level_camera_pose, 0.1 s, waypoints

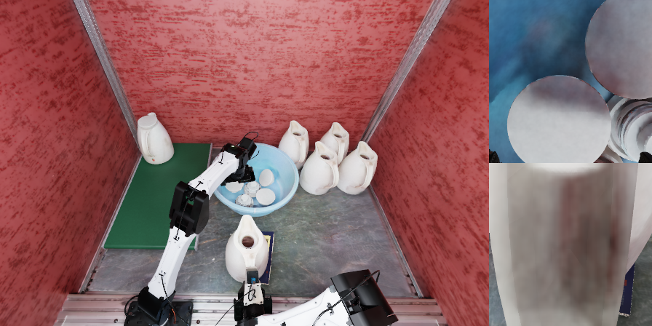R 39 756 185, -5 56 83, 100 -2 7, 23. L -11 776 596, -4 96 29, 98 -2 19, 89. Camera 867, 2 74 67, 100 -3 0
R510689296495556583600498507023 L497694399496596529598498519089

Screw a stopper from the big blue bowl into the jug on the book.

R510689296495556583600499507000 L496698401495596529598499519090
